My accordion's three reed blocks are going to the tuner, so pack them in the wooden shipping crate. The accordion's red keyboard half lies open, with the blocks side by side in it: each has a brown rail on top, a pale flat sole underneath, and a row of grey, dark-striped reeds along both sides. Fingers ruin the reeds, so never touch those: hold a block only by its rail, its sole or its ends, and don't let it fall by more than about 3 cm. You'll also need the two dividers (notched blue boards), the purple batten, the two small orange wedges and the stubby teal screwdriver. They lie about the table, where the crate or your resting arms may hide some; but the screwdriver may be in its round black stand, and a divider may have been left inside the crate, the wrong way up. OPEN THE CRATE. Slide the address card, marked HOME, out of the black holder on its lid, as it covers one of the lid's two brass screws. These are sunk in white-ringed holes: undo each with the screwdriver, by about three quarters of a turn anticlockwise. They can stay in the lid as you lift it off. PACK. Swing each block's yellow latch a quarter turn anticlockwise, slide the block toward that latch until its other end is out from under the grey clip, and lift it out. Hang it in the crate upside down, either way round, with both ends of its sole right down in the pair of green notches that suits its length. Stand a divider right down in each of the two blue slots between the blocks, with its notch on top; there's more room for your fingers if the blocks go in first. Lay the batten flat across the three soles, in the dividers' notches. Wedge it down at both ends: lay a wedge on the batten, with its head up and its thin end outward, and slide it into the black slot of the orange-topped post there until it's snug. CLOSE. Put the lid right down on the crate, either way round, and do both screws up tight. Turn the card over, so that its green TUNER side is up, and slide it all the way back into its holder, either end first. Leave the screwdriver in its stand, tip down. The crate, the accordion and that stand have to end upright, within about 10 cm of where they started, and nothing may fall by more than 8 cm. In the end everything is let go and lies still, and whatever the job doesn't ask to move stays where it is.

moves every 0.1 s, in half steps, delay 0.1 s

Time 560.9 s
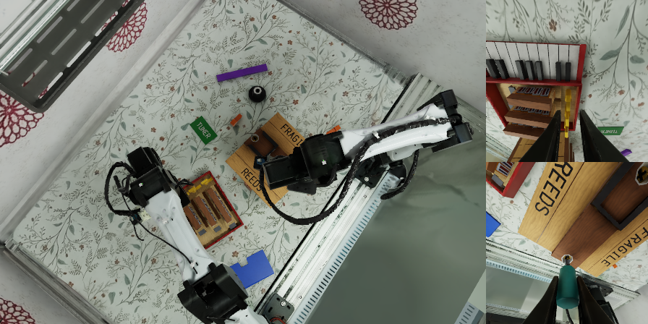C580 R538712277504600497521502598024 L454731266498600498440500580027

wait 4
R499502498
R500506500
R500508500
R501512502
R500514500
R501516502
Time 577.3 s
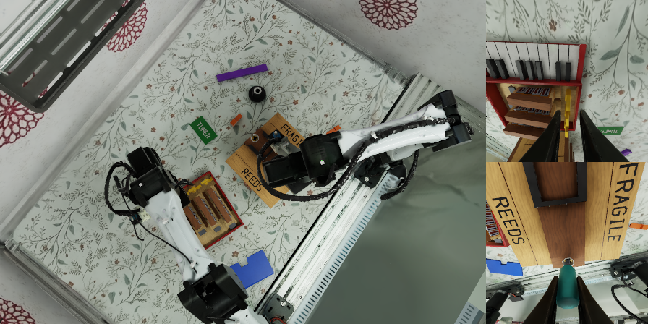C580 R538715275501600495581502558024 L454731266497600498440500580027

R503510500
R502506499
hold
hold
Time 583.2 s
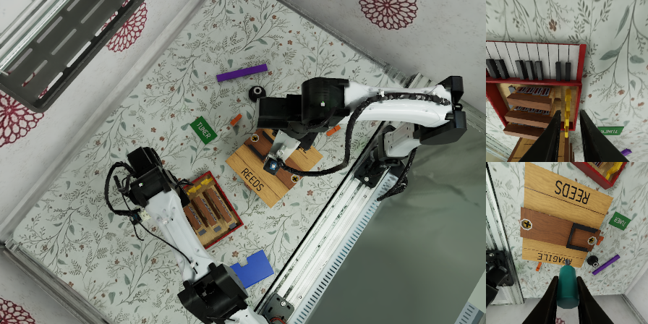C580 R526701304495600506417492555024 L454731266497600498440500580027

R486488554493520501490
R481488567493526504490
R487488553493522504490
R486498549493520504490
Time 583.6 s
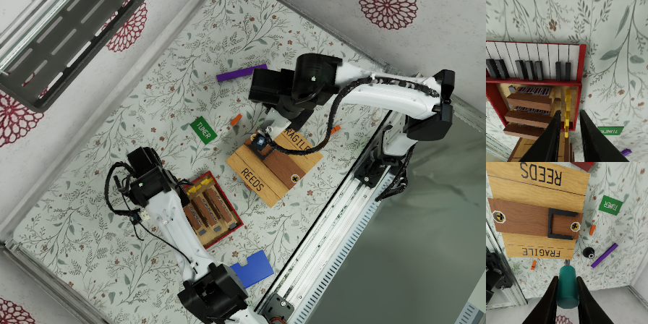C580 R523701316494600507425491565024 L454731266497600498440500580027

R482506552491522502490
R474512565491528502490
R478508551493524504490
R478518545493522504490
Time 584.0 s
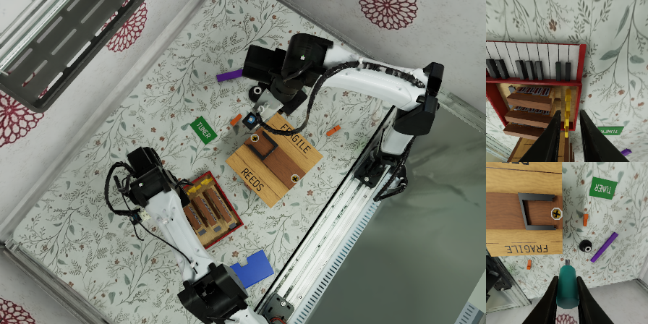C580 R521703326496600507433493574024 L454731266497600498440500580027

R477524544493522504490
R472534556491526502490
R477528546491522502490
R475532542491520502490
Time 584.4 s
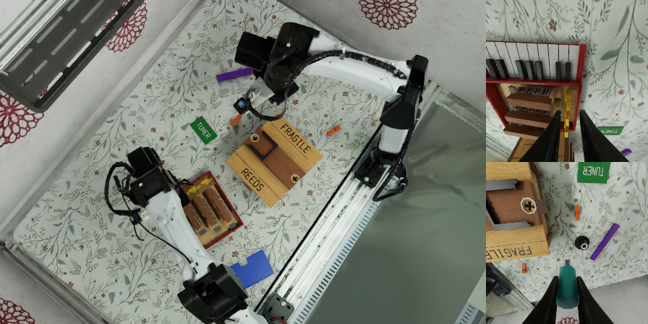C580 R519709335499600506442495581024 L454731266497600498440500580027

R477536538493520501490
R474544546493522501490
R480538538493520501490
R482534534493518501490
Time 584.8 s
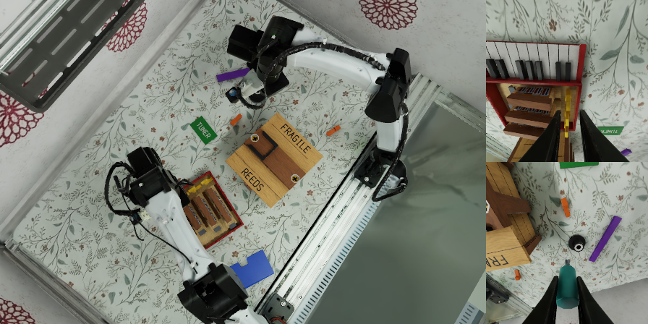C580 R517718342503600504450498587024 L454731266497600498440500580027

R482526526494514502490
R481524524494514502490
R486524520494512502490
R487520516494512502490
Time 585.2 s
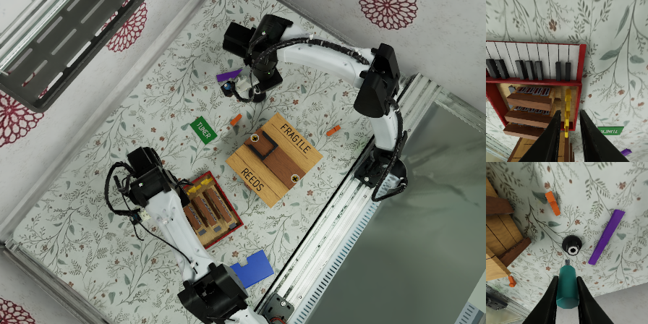C580 R515724347505600503456500590024 L454731266497600498440500580027

R488512513494510502490
R491504508493508504490
R491502505494506505490
R496504501493506504490
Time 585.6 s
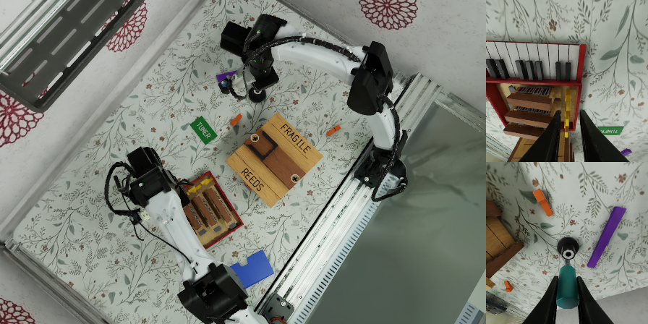C580 R514728350506600503459500591024 L454731266497600498440500580027

R496508501493506504490
R497514500493504501490
R499516498493504501490
R499512496493504501490
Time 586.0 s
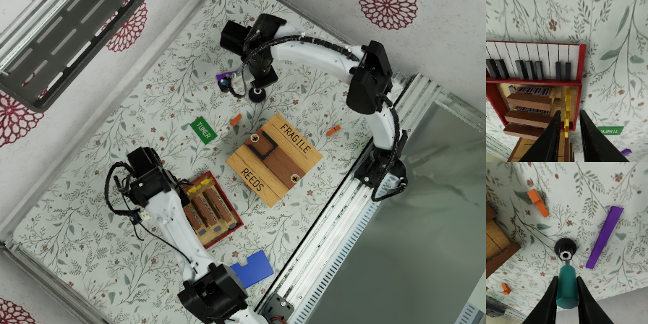C580 R513729351505600503460499592024 L454731266497600498440500580027

R502506493493504501490
R505504493492504499490
R505504493492504499490
R506504492492504499490
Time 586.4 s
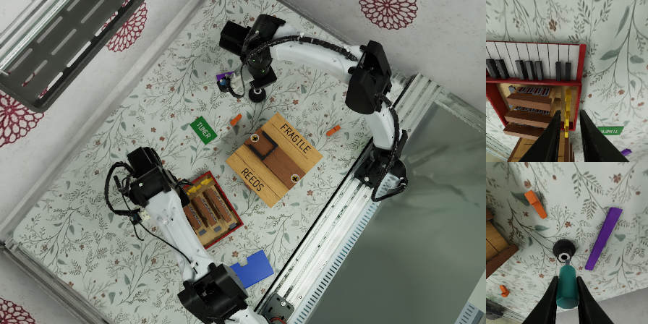C580 R513730351505600503460499592024 L454731266497600498440500580027

R505504490492502499490
R504502489493502501490
R504502489494500500490
R503502492
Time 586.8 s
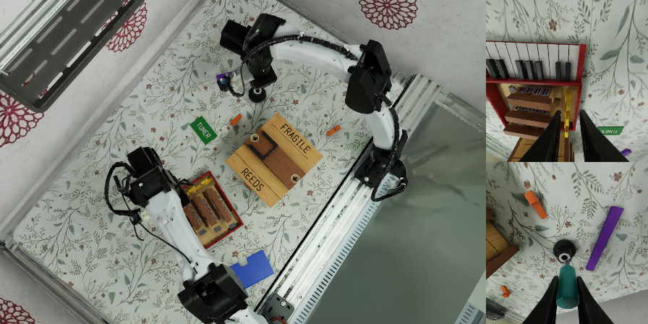C580 R513730351504600501461500592024 L454731266497600498440500580027

R502498496
hold
hold
hold
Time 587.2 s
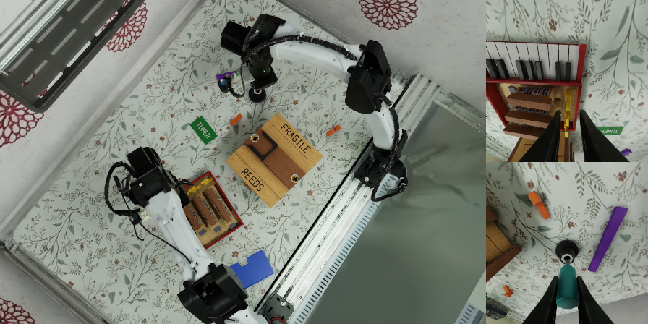C580 R513731350505600500461502592024 L454731266497600498440500580027

hold
R502502499
R502506499500500500490
R502508499
R496504501
R494502502
R491502505
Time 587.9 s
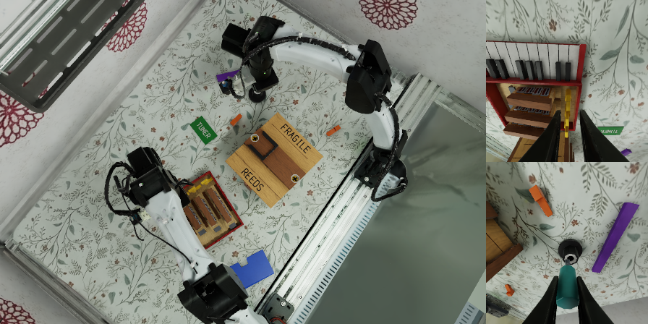C580 R515732349507600498462504592024 L454731266497600498440500580027

R490502503
R491504505
R491506505
R490510503
R490510503
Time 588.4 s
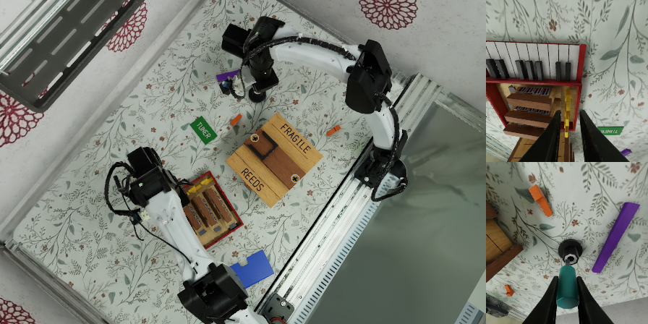C580 R515733349507600499462504592024 L454731266497600498440500580027

R491508505
R491508505
R490508503
R491508505
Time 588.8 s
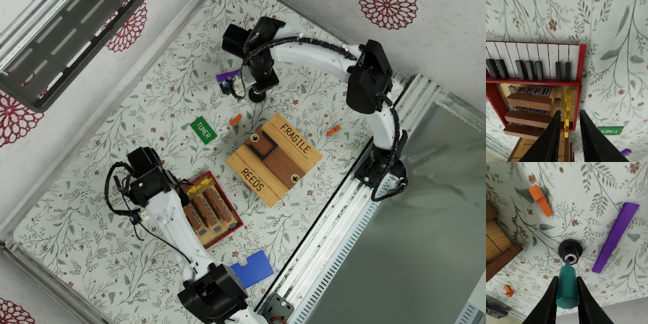C580 R515733349507600499462504592024 L454731266497600498440500580027

R493508504
R493508504
R493508504
R493508504
R493508504
R493508504
R493508504
R493508504
R493508504
R493502504
R493496504
R493490504
R493484504
R491478505
R491472505
R493472504
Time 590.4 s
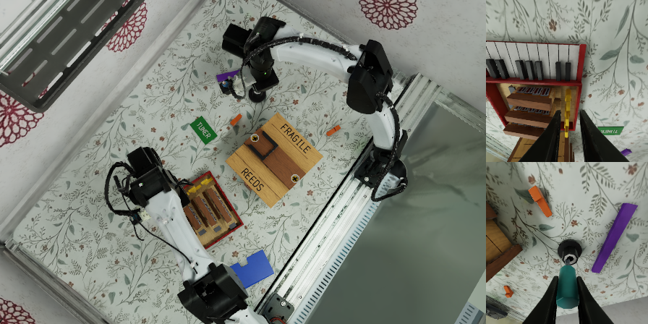C580 R514732350506600499462503592024 L454731266497600498440500580027

R496478501
R500486500
R502492499
R502494499
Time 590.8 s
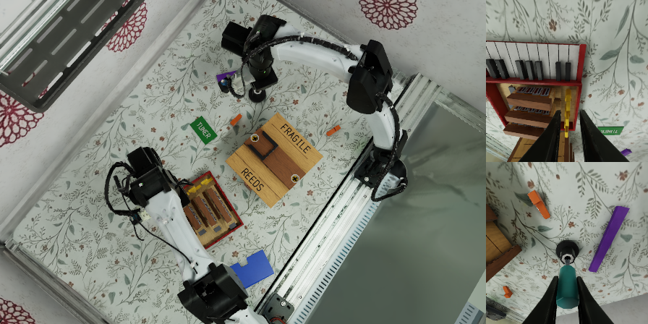C580 R514731350504600500461502592024 L454731266497600498440500580027

R502498499
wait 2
R500496500
R500496500
R500496500
R500496500
R500494500
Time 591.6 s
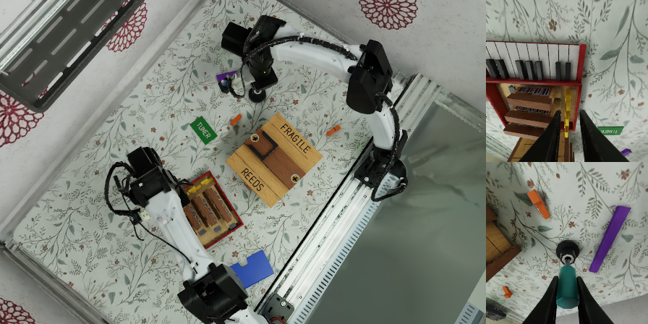C580 R514732350505600500461502592024 L454731266497600498440500580027

R500494500
R500492500
R500496500
hold
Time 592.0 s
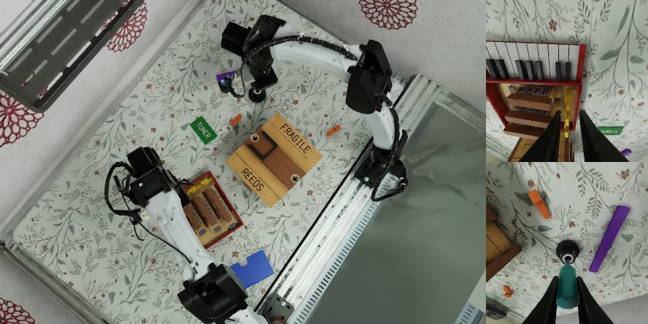C580 R514731350505600500461502592024 L454731266497600498440500580027

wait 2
R498502501
R497504503
R497506503
R497508503
R498510501
R498510501
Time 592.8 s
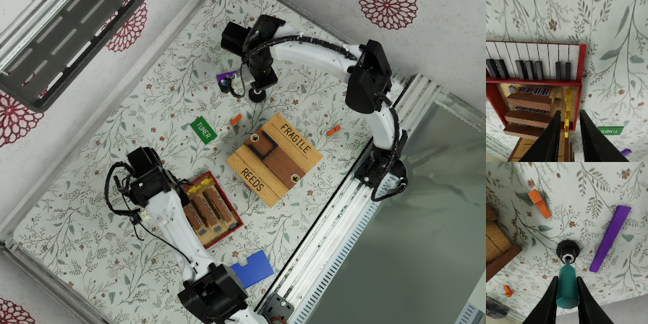C580 R514731350505600500462502592024 L454731266497600498440500580027

R497514503
R498516501
R498518501
R500520500
R502518499
R502518499
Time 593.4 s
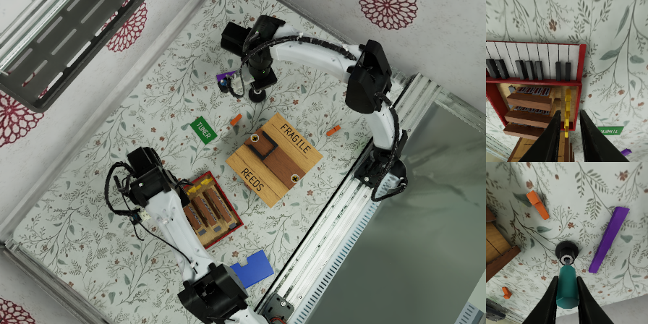C580 R513732350505600500461502592024 L454731266497600498440500580027

R502516499
R502514499
R502514499
R500510500
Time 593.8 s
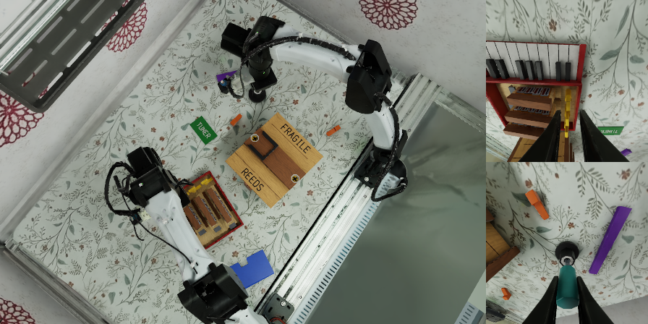C580 R513733350505600500461502592024 L454731266497600498440500580027

R498506501
R498504501
R500504500
hold
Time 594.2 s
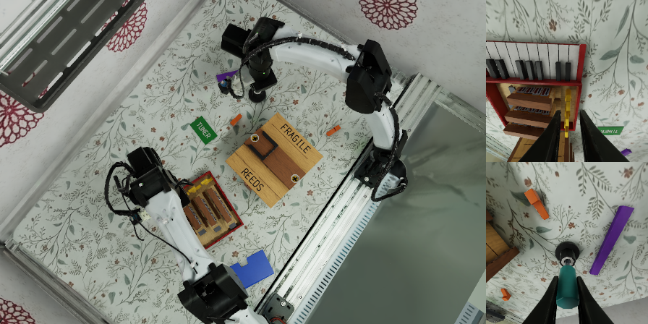C580 R513733350505600500461502592024 L454731266497600498440500580027

hold
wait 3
R500506500
R500514500
R500522500
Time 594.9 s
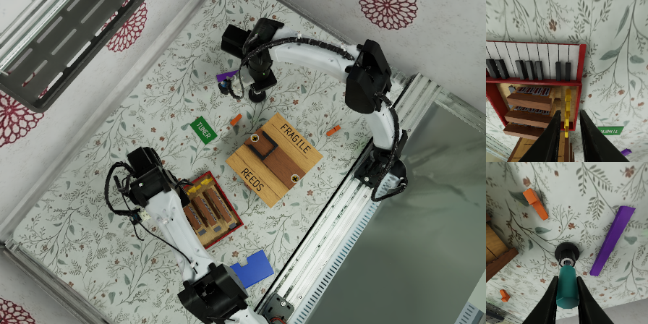C580 R513734350505600500462502592024 L454731266497600498440500580027

R500524500
R498516501
R497508503
R497502503500500503517
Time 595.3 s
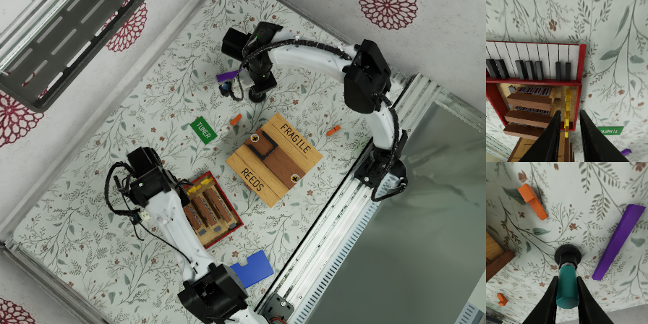C580 R514737350505600499462503592024 L454731266497600498440500580027

R498502501500500500517
R500502500500500500512
hold
hold
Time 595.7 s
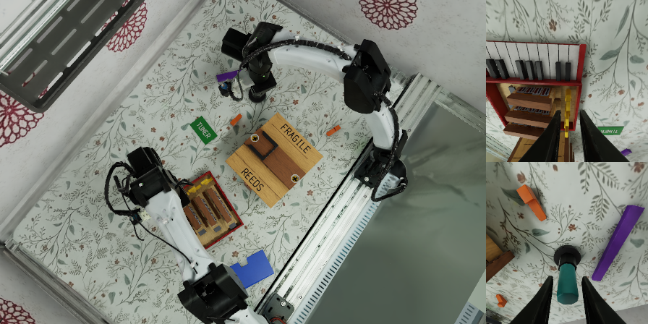C580 R513738350505600500462502592039 L454731266497600498440500580027

hold
R500482500
R500462500
R502432496500502500500
R502408490498506501500
R513404463498520501509
R522408434498534501509
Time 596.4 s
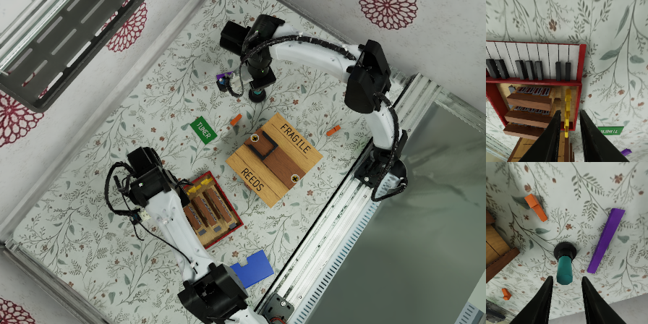C580 R512730351503600500464501593041 L454731266497600498440500580027

R528414413498546504511
R525410403502552509506
R524420405502556511509
R524434411502560511506
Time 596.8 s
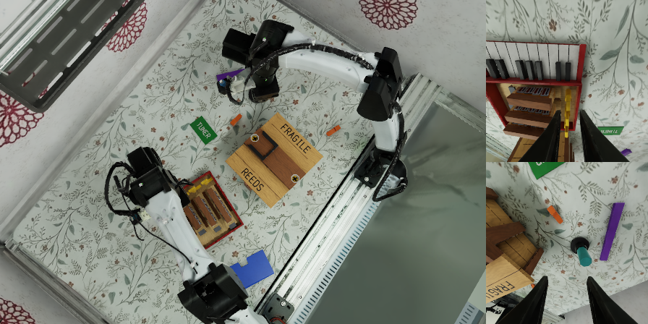C580 R515720338502600499482501598055 L454731266497600498440500580027

R523452417501562510507
R519462418502564511505
R518470419503564513507
R512474421505564515500
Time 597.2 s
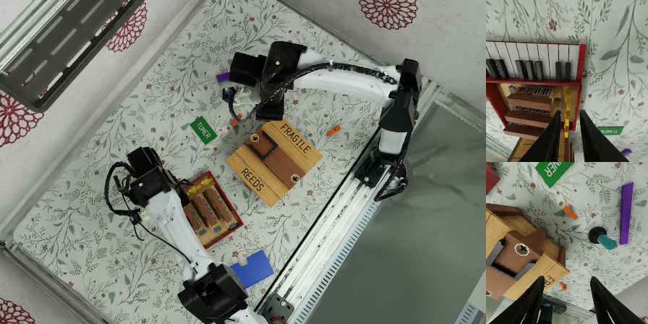C580 R520715323500600499509501600064 L454731266497600498440500580027

R510480426507564518506
R505484429509564516500
R507492431510566518506
R502494438508564519500
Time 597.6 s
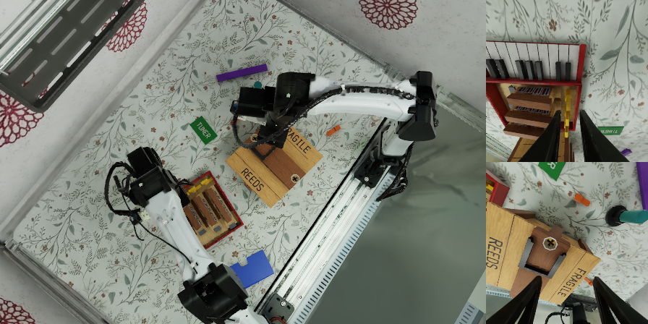C580 R524716307499600500536501593072 L454731266497600498440500580027

R499490459507550518500
R495488470507544518500
R495488475509538516500
R499492474509534516500
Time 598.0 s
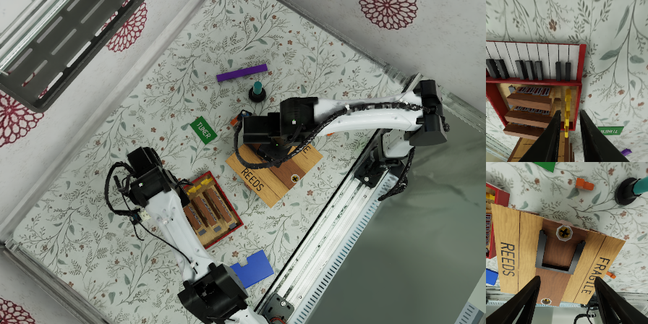C580 R525719297497600502556500583075 L454731266497600498440500580027

R498490476509528516500
R497486484509524516500
R492482491507520515505
R493482492507518515505
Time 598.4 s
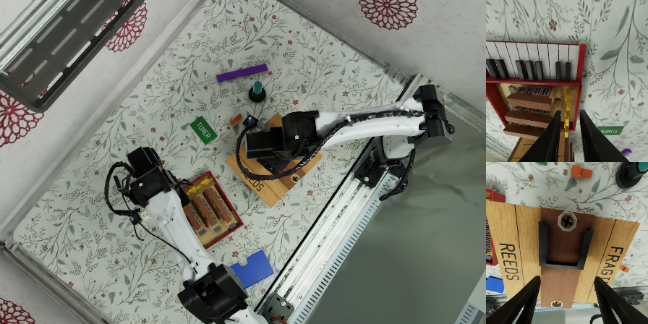C580 R526721292496600504566500575076 L454731266497600498440500580027

R493484492507516515500
R496486493506514513500
R495486491506512513500
R495482497506510513500
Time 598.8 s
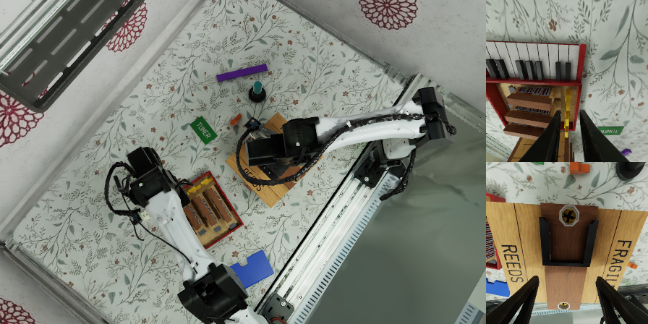C580 R526722289495600505571501570079 L454731266497600498440500580027

R493480501508506512500
R492476507508504512500
R492476507508502512500
R492476507508500512500
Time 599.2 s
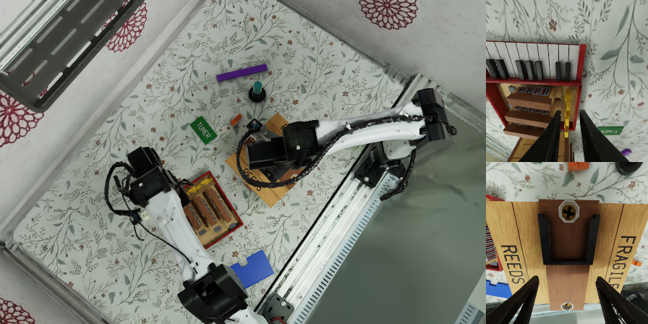C580 R526722288494600505574501568079 L454731266497600498440500580027

R492476507508500512500
R494480505506500510500
R495488504504500507500
R497496503
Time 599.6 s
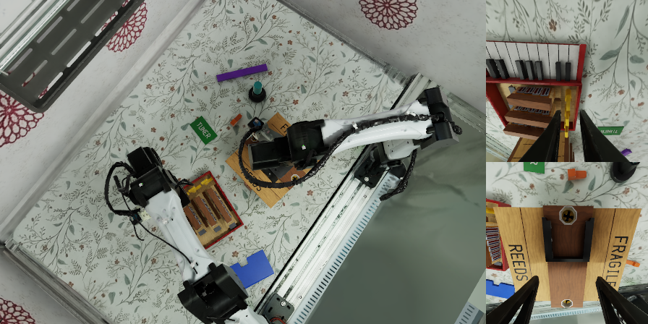C580 R526720289490599508574502568079 L454731266497600498440500580027

hold
hold
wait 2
R500512500499498498496
R498520501
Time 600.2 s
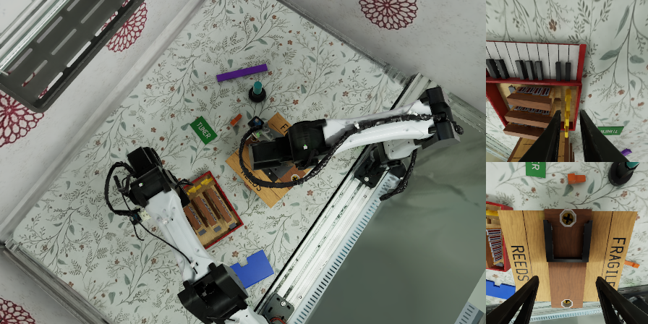C580 R526720289489599508574502568079 L454731266497600498440500580027

R497520500
R494518500
R494518500
R496522501
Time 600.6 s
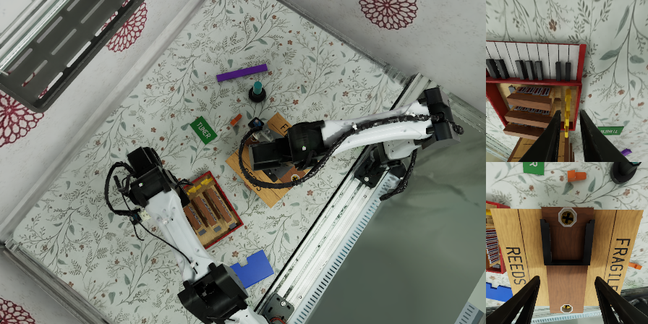C580 R526722289489599508574502568076 L454731266497600498440500580027

R496522501
R494520500
R494520500
R496518501
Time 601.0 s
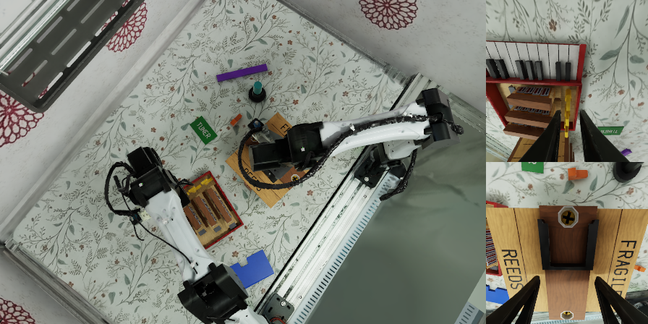C580 R525724289489599508574503568076 L454731266497600498440500580027

R497514500
R497512500
R499512498
R500512500
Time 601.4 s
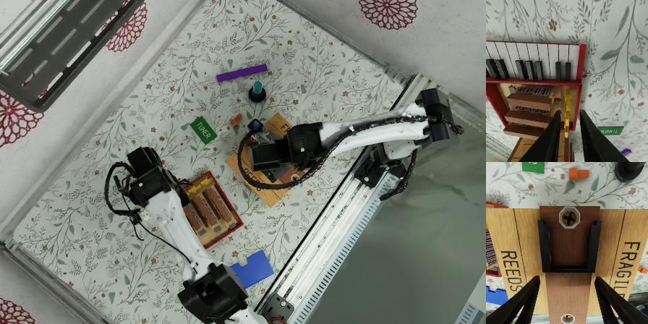C580 R525725289488599508574503568076 L454731266497600498440500580027

R500510500
R500510500
R500508500
R500506500
hold
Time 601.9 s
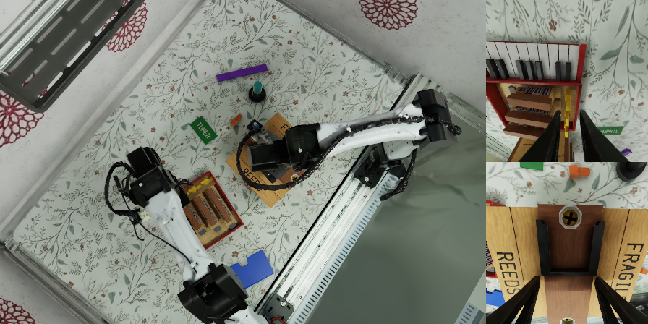C580 R525726289489599508573502568076 L454731266497600498440500580027

hold
hold
R500500500500502500472
R500500500500502500472
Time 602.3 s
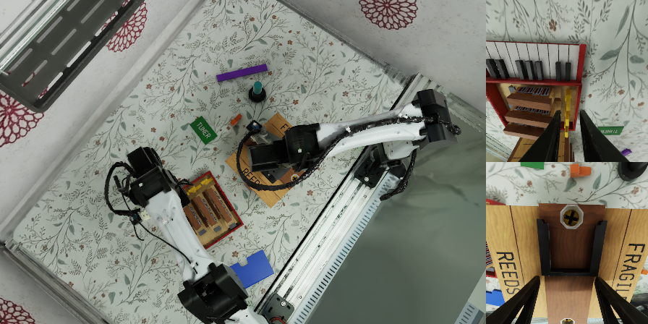C580 R525726289489599508573502569069 L454731266497600498440500580027

R500500500500502500486
R499500498498500501487
R499500498498500501487
R499500498498500501487
R499492498
R499486498
R499466498
R500444500
R510432523500504503490
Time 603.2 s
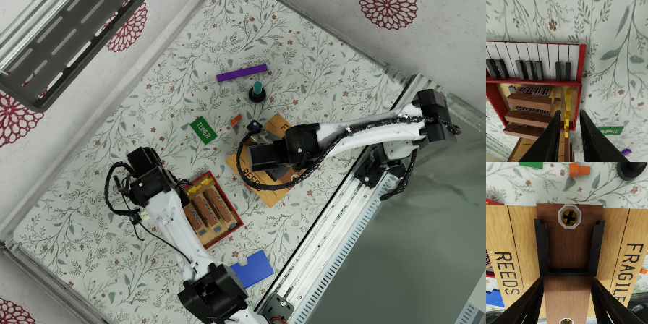C580 R525726289490599508573502568062 L454731266497600498440500580027

R523428546501506504490
R533438554503506503490
R542436561504506505490
R546440563502504506490
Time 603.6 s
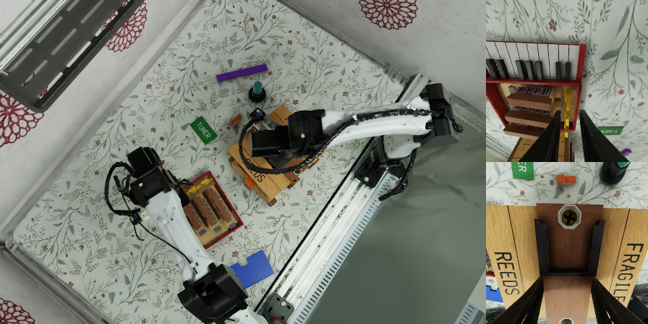C580 R528720295492599507576502565062 L454731266497600498440500580027

R545448562504502505490
R552458566504502502490
R554464567504502502490
R552470564
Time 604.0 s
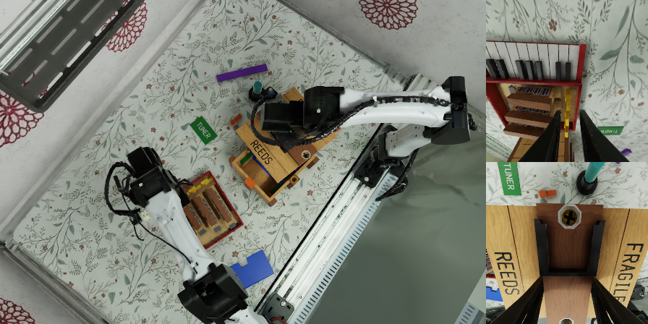C580 R533715306491599508580502560062 L454731266497600498440500580027

R552470566503502503490
R550470565503500503490
R546474560503500503490
R548476562505500503490
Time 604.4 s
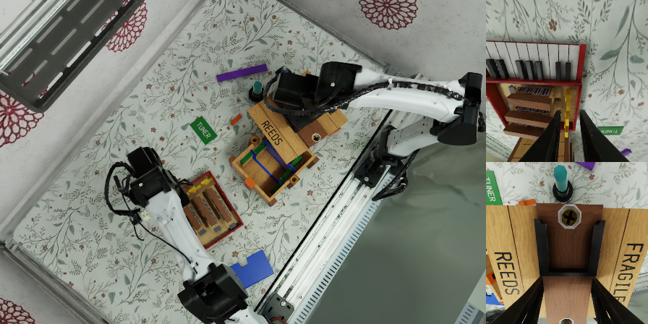C580 R541713317492599508583502556062 L454731266497600498440500580027

R549480563505500503490
R545480559
R544490560504498505490
R542498561504498505490
